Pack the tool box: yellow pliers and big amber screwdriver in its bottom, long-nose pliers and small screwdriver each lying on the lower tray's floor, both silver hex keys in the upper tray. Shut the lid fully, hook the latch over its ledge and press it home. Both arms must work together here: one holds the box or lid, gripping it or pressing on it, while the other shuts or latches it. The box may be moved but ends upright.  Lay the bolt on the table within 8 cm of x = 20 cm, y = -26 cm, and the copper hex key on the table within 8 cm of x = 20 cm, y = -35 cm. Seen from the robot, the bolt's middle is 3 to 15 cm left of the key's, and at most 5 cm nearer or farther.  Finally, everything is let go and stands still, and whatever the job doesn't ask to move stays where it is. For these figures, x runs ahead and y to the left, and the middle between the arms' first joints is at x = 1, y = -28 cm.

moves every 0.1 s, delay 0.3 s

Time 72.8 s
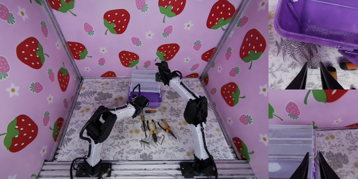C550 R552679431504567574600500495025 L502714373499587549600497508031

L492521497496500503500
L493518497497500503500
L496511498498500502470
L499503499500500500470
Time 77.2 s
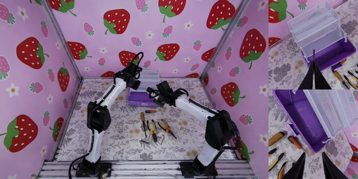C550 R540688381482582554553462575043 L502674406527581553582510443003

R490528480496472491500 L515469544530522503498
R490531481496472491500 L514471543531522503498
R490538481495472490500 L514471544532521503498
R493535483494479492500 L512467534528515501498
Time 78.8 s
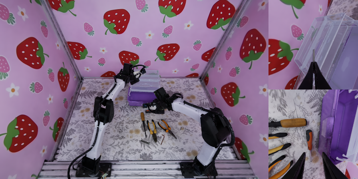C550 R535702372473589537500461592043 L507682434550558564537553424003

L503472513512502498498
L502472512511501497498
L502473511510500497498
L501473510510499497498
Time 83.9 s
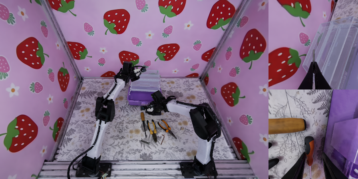C550 R532715376473589537497461592043 L509678441554547570533564431003

R503508494 L500537504495500501498
R502506495499498500460 L500533503495500501514
R501502498500498500460 L500525501496500501510
R500499501500499500477 L500512500498500500507
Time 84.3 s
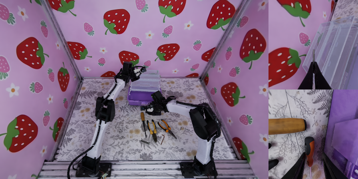C550 R532716375472589536497461592043 L509679441554547570533564431003

R500499501500499500481 L500510498
R500499501500500500481 L500509498
R500499501500500500481 L500509498497500501500
L500509498497500501500
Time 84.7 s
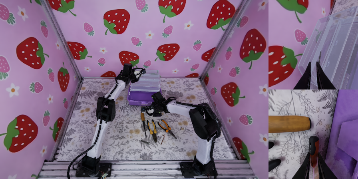C550 R532717374472589535495462592019 L509684443554548569533563430013

L500509497497500501500
L500509498497500501500
L500509498497500501500
L500509498497500501500
L500509498497500501500
L500508498497500501500
L500508498
L499508498
L499508498
L499508498
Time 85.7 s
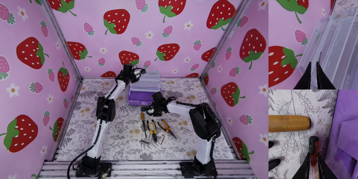C550 R532717375472589535495462592019 L509684443554548569533564430013

L499492497500500500500
L499477497502500499500
L499470496503500498500
L495460488503499497500
L491448480504497495500
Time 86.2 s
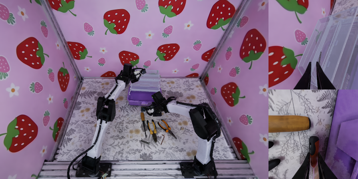C550 R532717375472589535495462592019 L509684443554548569533563430013

L489444477504496495500
R500487500 L484447473502494494500
R500474500 L480451472501491493500
R500464500 L477454469500490493500
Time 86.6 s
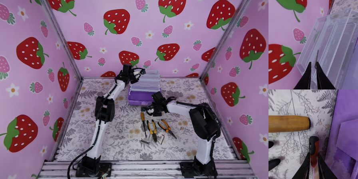C550 R532717375472589535495462592019 L508684438553552567533560427013

R501454498 L475456470500488494500
R502446496 L474447475503488493500
R502440496 L473438477506487492500
R502455495 L481432489511490492500
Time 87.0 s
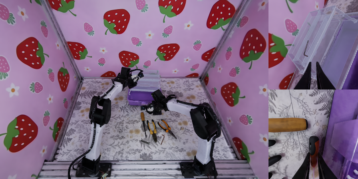C550 R532713375472590533494464593019 L503689426549562561538547420012

R503471493 L488432500514493493500
R504473492 L488439497513492494524
R502462494501500500490 L482447486508490494524
R498446499503500502490 L476449477506488494513
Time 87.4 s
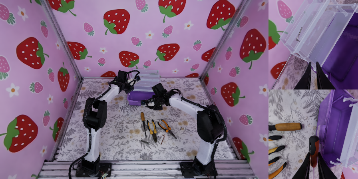C550 R531699377471589535495462592019 L496690416545569557546537419012

R499455498504500502490 L482441489510490494500
R497456499504500502490 L481442489510490494500
R493458500505500503490 L481448487508489494500
R488451506506500504490 L476456477505488495500
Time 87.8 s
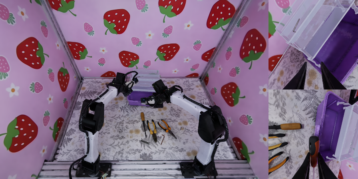C550 R531691377471589535495462592019 L491691407541574554552530420036

R489462504506500503490 L482454487508490495500
R486473510506500503490 L481454486508489495500
R483486517505500503490 L479456484507488495500
R479487525506501504490 L476461477504487496500
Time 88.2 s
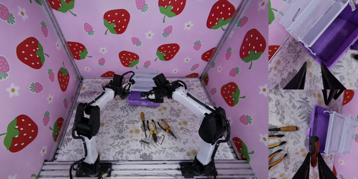C550 R529677380468586540496456590019 L486691399537578551559523423036

R477489533508500505490 L474461476504487496500
R477491537509500506490 L474463477504487496500
R475492542511500506490 L474467475503486496500
R481493532509500505490 L482467487506489497500
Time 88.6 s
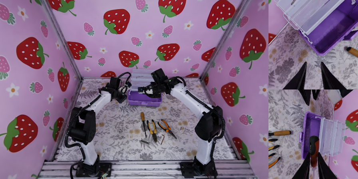C550 R524672386465583544497452587019 L480691389533582547567515427036

R483496533509500505490 L482468486506489498500
R484499535510499506490 L480470484506489498500
R481501543511499507490 L475473476504487498500
R483508546511499506490 L474473475503486498500
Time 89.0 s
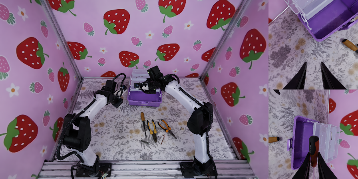C550 R518673396463579549498447585019 L473691379528586542575508434036

R485508543510499506490 L476474478504487498500
R486505536510499505490 L480476483504489499500
R487499530509499505490 L482478487505490499500
R488493524509499505490 L487477494507492499500
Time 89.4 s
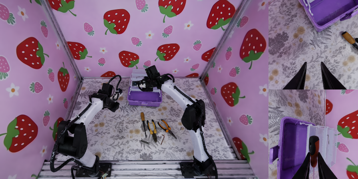C550 R514679407460575552499443582019 L466692368524590537582502442036

R490491521508499505490 L488477496509493499500
R492492518508499505490 L490476499510494500500
R493494518507500504490 L490476501510495500500
R493495516507500504490 L491476504511496500500
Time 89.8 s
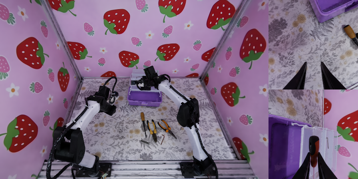C550 R511683414458573555500440580019 L462692361521593531586497450036

R493495516506500504490 L491477504511496500500
R493494515506500504490 L492478504511496500500
R493493515506500504490 L492477504511496500500
R495492513506500503490 L493477506511496500500
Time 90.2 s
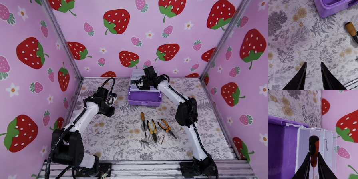C550 R510685418457571556501438579019 L460693357520594529588496453036

R495490511506500503490 L494476508512497500500
R496489509506500503490 L496476510513498500500
R496488508505500503490 L496476511513498500500
R496489507505500503490 L497476512513499500500
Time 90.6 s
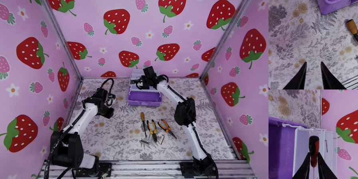C550 R510686420457570557501437578019 L458693355519594527589495455036

R496489507505500503490 L497476513513499500500
R497491506504500503490 L498478512513499500500
R497492506504500502490 L499484511510499500500
R498494504503500502490 L499491509506500500500
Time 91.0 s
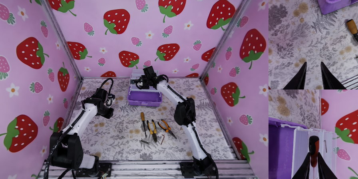C550 R509686421457569558501437577019 L458692355519594528590496456036

R499495502 L500498505
R499497501 L500500503
hold
hold
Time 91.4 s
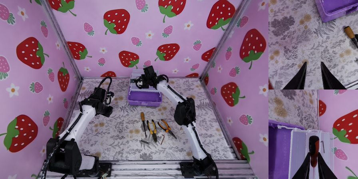C550 R509684422455566560503434575019 L457687357518591537590500456036

hold
R501501498
R501501498
R501501498
hold
R500497499
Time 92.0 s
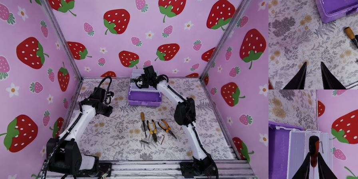C550 R508684422455566560503433575019 L457687358518591538590500457036

R500496500
R500496500
R500496500
R500496500
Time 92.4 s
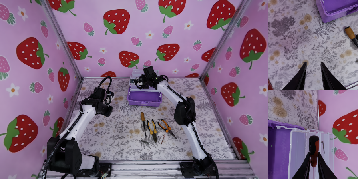C550 R508685422455566560503434575019 L457687358518591537590500457036

R500496500
R500496500
R500496500
R500496500
R501509504498500498490
R501522509495500497490
R501530510494500497490
R503547508492500495490
R504558500490500494490
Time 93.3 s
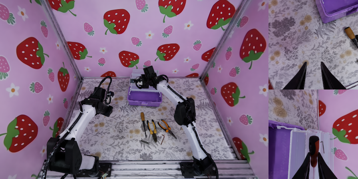C550 R508683423455566560503433575019 L457687358518591538590500456036

R503553499492500495490
R501539498495499496490
R500530500497499497490
R499522501
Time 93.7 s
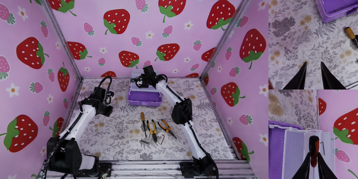C550 R509688425456568559503436576019 L457687358518591538590500456036

R499519502
R500520501
R500521500498500498490
R500521500497500498514
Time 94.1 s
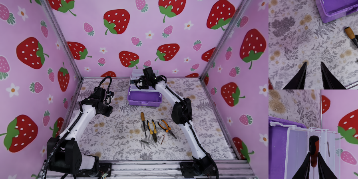C550 R509691425457569558502437578019 L457687358518591537590500456036

R500518500497500498510
R500511500498500498509
R500503500
R500497499
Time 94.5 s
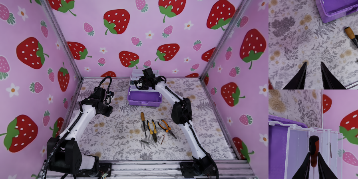C550 R509695425457570557501438578025 L457687358518591537590500456036

R501497499
hold
R501501499
R501488498501500501500
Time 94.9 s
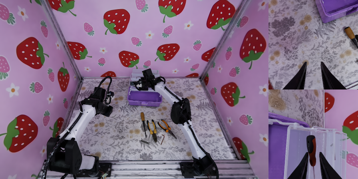C550 R509696425457571556501438578029 L457687358518591537590500456036

R501473498503500502500
R501465498505500503500
R501451494507500504500
R502436491510500506500
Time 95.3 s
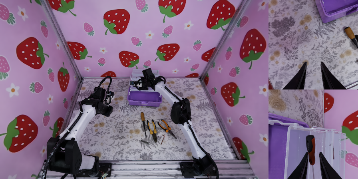C550 R509696425457571556501438579029 L457687358518591537590500456036

R502423488512501507500
R502429493512501507500
R510444487508502506500
R520465477502503503500
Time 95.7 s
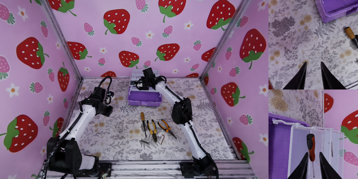C550 R510692423457571556501438579029 L457687358518591537590500456036

R528478469497505501500
R531476469497505502500
R533473470498506502500
R537475470497507502500
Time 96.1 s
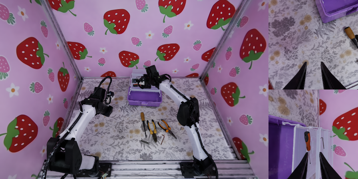C550 R513682418457569558502437577029 L457687358518591537590500456036

R526477479499505502500
R525483476498505502500
R527490472495505501500
R533495464493506500500
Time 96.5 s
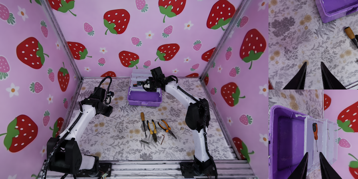C550 R523680408460573555504441581029 L457687358518591537590500456036

R526489474496505501500
R527489473496505502500 L511503495498497499518
R528492470495505502500 L522505490496495499518
R533499463492505502500 L530507485494492499510
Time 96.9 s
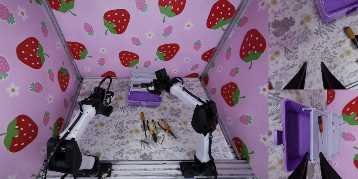C550 R531681401464578552506447584029 L457687358518591537590500456036

R525496471494504503500 L523507487495493499500
R523496470494504503500 L522509486493489500500
R523499468493504504500 L525511485492487500500
R529503461491504504500 L534513481491486500500
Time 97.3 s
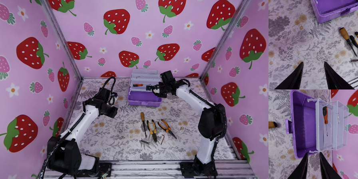C550 R540682394467581549510452587029 L465688355520591535590496457053

R523500468493504504500 L525509485493488500500
R523500468493504504500 L523507487494486501500
R523503466493504504500 L525507486495485502500
R528507460491504505500 L532509483494485502500
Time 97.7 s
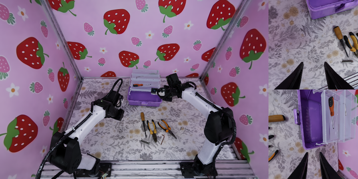C550 R548684386469584544514458590029 L475691350519594529593492463053

R521504467493503504500 L524508485495488502500
R521504468493503505500 L521508487496486503500
R521506466493503505500 L523508486497485504500
R525511459491503505500 L531509483496485504500
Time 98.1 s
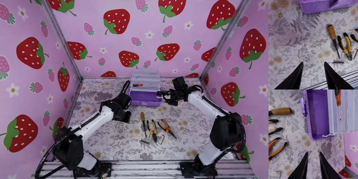C550 R556686378469586540519465591029 L486693345518595525595490472053

R520507467493502505500 L523508486497488504500
R519507467493501505500 L520508487498487505500
R519510465493501506500 L522508486499486505500
R523515458491502506500 L530509482499486506500
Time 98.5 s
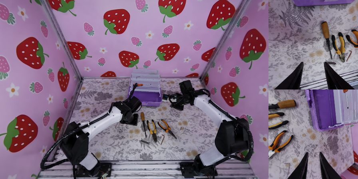C550 R565689371469588536526471592029 L496695341515597521597489480053

R517511465493501505500 L520508485499488505500
R515511466494501506500 L518508486500487506500
R516512465494501507500 L519508486501486506500
R521517459492502508500 L527510484502485507500
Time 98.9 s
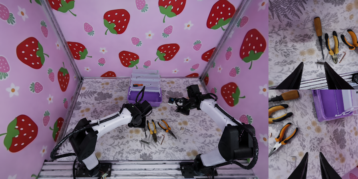C550 R573693363468589532531478592029 L507697336512597520599490489053

R515512467494501507500 L519509485501489506500
R512512467494500507500 L516509486502488506500
R511512467494499507500 L514508488503487506500
R512514464493500507500 L517508489504488506500
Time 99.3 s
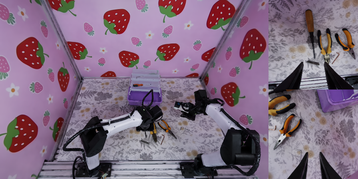C550 R581697356466590529537485592029 L518699332509598520600492498053

R511513466494500507500 L516509486503490507500
R503509471495498506500 L507507490503492507500
R499506475496498506500 L502505493503492507500
R498505477496498506500 L498505495503493507500
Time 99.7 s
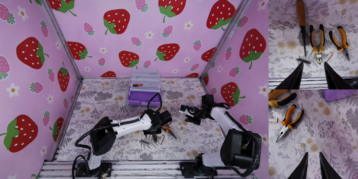C550 R588701349464590526541490591029 L528701328506597522599492506053

R498506477496499506500 L498505494503494507500
R497506477496499506500 L498506494503495507500
R496505478496499506500 L497506494503496507500
R495505479496499506500 L497505495503496507500
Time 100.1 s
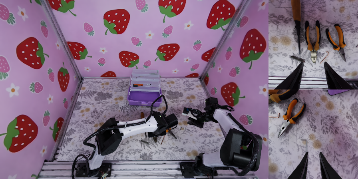C550 R592703346463590524542493591029 L533702326504597523599493512053

R495505479496499506500 L497505495503497506500
R494505480496499506500 L496505495503497506500
R492504481496499505500 L493504496503498507500
R491503483496499505500 L491504497503498507500
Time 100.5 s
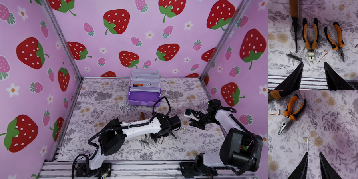C550 R594704344462589524543494590029 L535702325503597523599493515053

R489502484496499505500 L490504499502498507500
R489502485496499505500 L489504499502499506500
R490502485496499505500 L489504499502499506500
R490502485496499505500 L489504498502499506500
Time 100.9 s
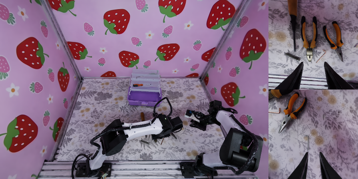C550 R595705343461589523543495590029 L537703324503597524598493517053

R491501487497499504500 L490504498502499506500
R494499492499500503500 L492504498501500505500
R497499496 L494504499501500503500
L496503500
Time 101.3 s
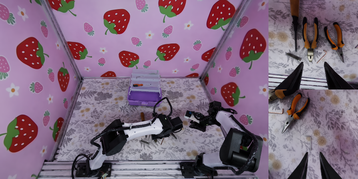C550 R593705340459589521542498591029 L536702324501597525598495517053

L498502499
hold
hold
hold
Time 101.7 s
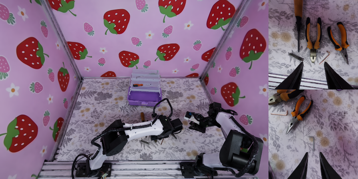C550 R592705339457588520542500591029 L534704324497597526598499517053

L501511501
L501521503
L502526504
L505518505
L506516506
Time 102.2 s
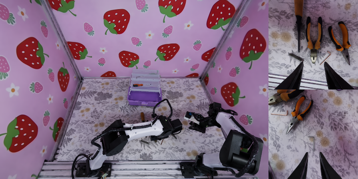C550 R592705338457588520542500591029 L533705323496597525598499517053

L505514507
L503515507
L503515506
L503510505
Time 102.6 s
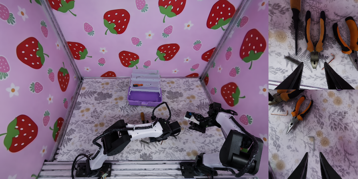C550 R592705338457588520542500591029 L533711323496597525598499517053

L503509505
L502509506
L501511506
L500513507
